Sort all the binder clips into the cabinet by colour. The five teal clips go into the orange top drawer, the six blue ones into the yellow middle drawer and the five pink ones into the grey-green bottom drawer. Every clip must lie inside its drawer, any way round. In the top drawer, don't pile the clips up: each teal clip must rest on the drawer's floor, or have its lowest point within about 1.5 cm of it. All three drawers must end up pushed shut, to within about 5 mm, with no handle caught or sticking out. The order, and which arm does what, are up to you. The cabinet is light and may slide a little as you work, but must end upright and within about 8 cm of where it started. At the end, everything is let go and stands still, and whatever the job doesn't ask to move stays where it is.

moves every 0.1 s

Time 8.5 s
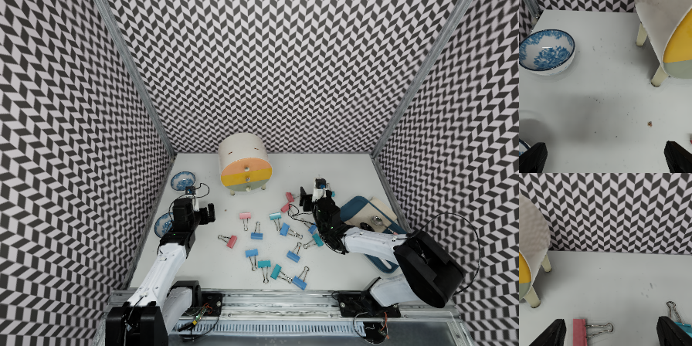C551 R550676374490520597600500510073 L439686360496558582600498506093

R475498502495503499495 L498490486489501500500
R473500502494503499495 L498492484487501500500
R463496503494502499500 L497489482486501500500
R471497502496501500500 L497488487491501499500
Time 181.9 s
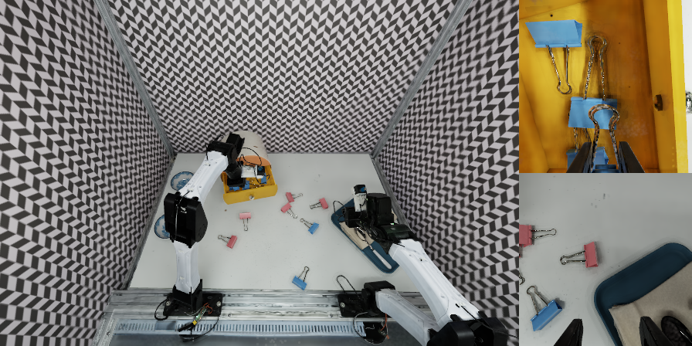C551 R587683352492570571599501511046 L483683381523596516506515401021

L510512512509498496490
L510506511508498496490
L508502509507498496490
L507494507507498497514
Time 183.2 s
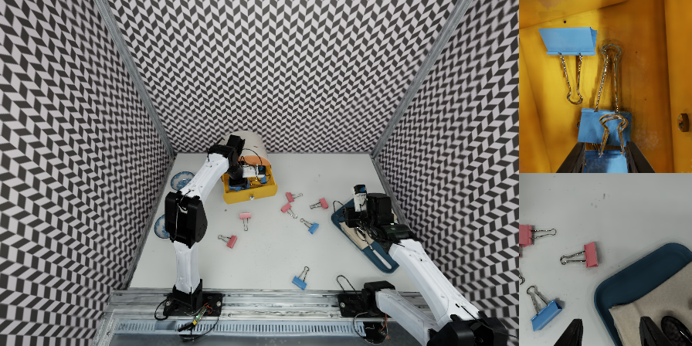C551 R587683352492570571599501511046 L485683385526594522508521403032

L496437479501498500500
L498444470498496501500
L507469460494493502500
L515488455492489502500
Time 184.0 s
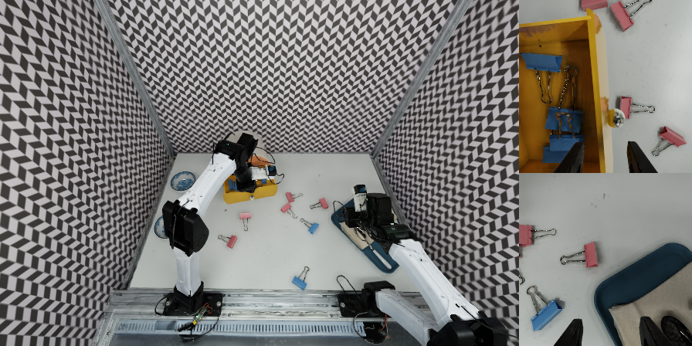C551 R587683352492570571599501511046 L493673368522597514518510402035

L518505467496484504500
L515499474499488503500
L515499475499487503500
L514501473499485503500
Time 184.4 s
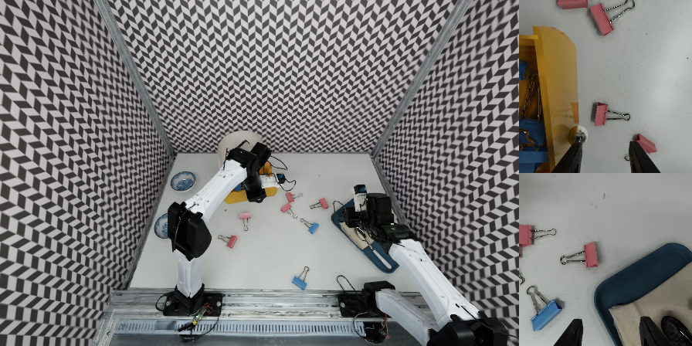C551 R587683352492570571599501511046 L500677359517598510527505404037

L517504468498484504500
L514501474499487503500
L515500475499487503506
L514502474499485503506
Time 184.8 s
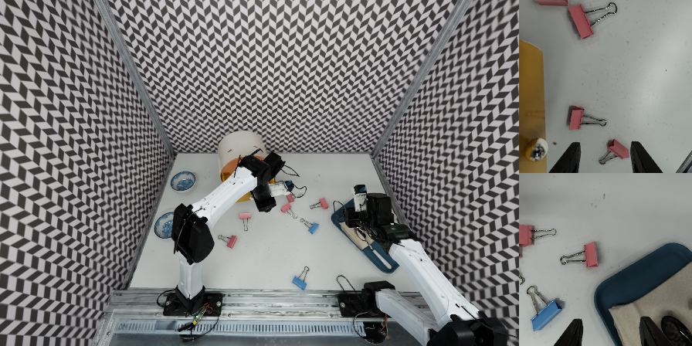C551 R587683352492570571599501511046 L508679351514599507536502407041

L517507468497484505500
L512506473498487505500
L513507474498487505500
L513512473497485506500
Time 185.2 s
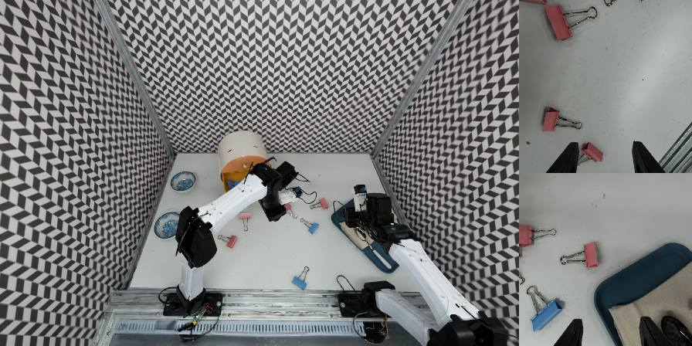C551 R587683352492570571599501511046 L515680342512599505545499411042

L516516469495484507500
L512516474496487507500
L512518474496487508506
L513516473496486508506
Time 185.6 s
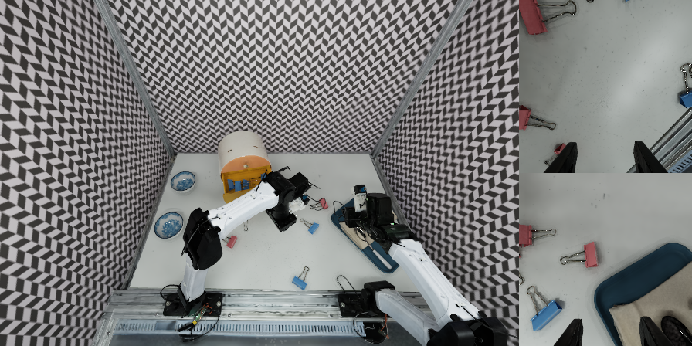C551 R587683352492570571599501511046 L521685334508600501554497416046

L517517468496484509500
L514513475497488507500
L515510476498487506500
L516508476498486506500
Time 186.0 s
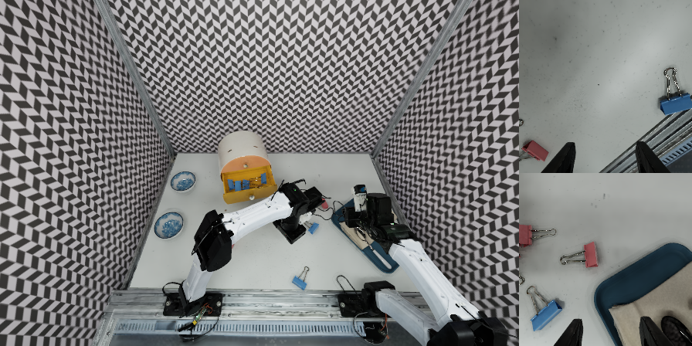C551 R587683352492570571599501511046 L527690325502600497562496422047

L521509471497485506500
L516508475498488506500
L515510472497488507506
L516510471497486507506
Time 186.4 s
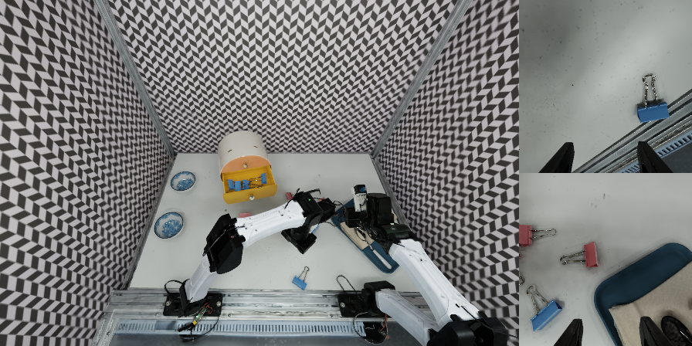C551 R587683352492570571599501511046 L533693318499600494569496428050

L521511468497485508500
L514510473497488507500
L511513472497489507500
L508513475497488508500
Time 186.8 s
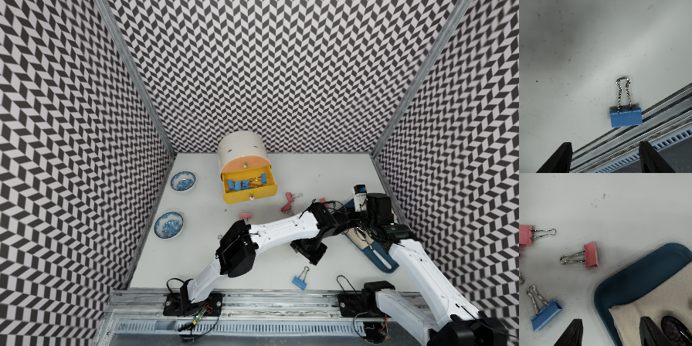C551 R587683352492570571599501511046 L541697309495599489577497436053

L510513476498489507500
L510513478498490507500
L502515481499493506500
L497514488500495505500
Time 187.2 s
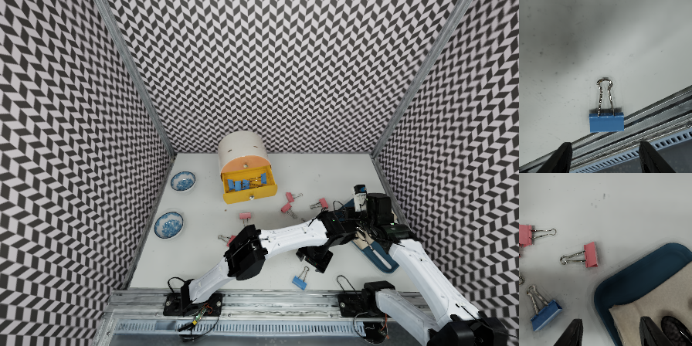C551 R587683352492570571599501511046 L545702304492599486582498442053

L494514494501497504500
L494514495501498503500
L495511496502499502500
L495510496
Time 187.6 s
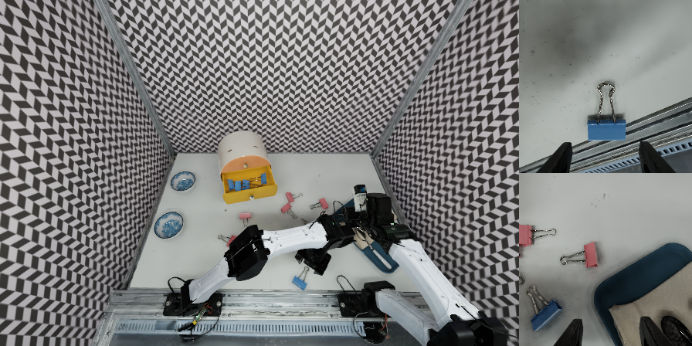C551 R587683352492570571599501511046 L544707303491598485583500444053

L496508496
L496506495
L497503495
L496500496
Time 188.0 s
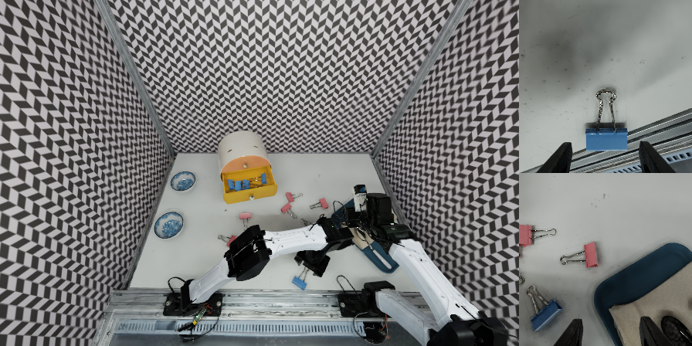C551 R587683352492570571599501511046 L544710303491598485583500444053

L496497497
L495496497
L495495497
L494495497
L494495497
L494495497
L494495497
L494495497
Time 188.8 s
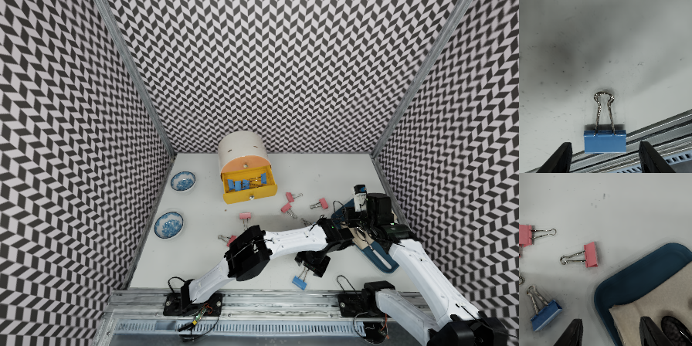C551 R587683352492570571599501511046 L544710302491599486583499444053

L494495497
L495495498
L495494498
L496493499
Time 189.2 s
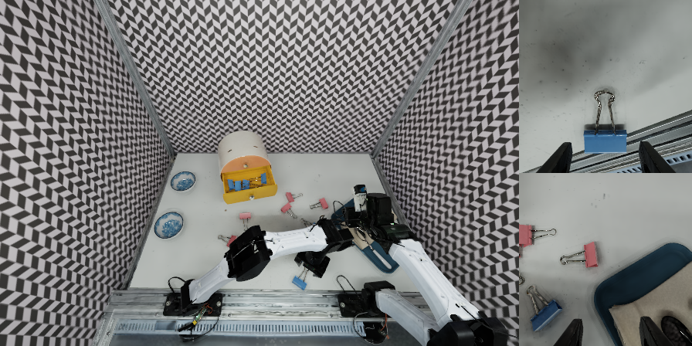C551 R587683352492570571599501511046 L544711302490598485583500444053

L496493499
L496494499
L496494499
L496494499
L496494499
L496494499
L496493499
L497493500
L498494501
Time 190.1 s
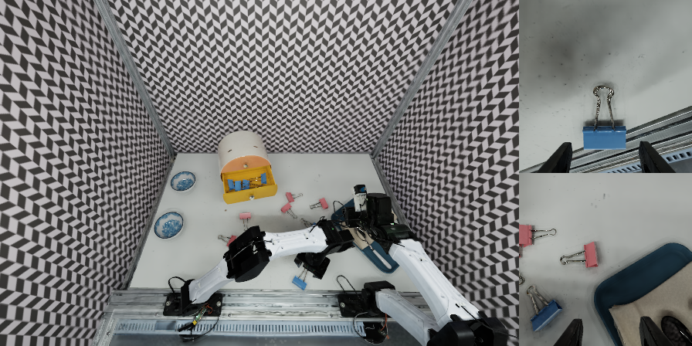C551 R587683352492570571599501511046 L544710301490598486583500444053

L498496502
L498497502
L498497502
L496509498501502501491
L494520495501504501491
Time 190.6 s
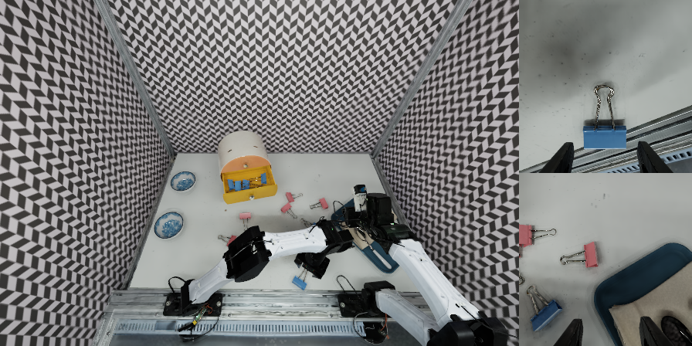C551 R587683352492570571599501511046 L543711301489598485583501444047

L493528494501504501494
L498529497502503499500
L504520501502502497500
L507513504503501496500
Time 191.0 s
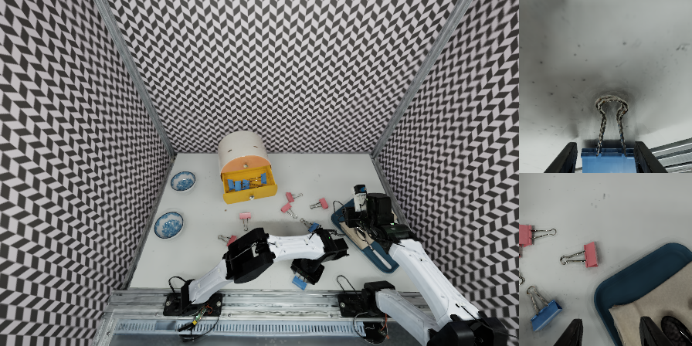C551 R587683352492570571599501511046 L540719298486598485582503443045

L507507504502501496500
L504505503502501498500
L502503503502502499463
L502501503502502499463
